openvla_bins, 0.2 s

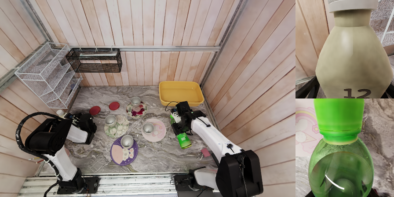R 193 193 742, -2 45 89, 94 -30 18, 57. L -514 152 768, -95 -19 26, 31 -73 61, 94. Camera 801, 0 -64 -77

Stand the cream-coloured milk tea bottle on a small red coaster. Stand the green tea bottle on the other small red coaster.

128 128 128 128 128 128 45 128 128 128 128 128 128 255
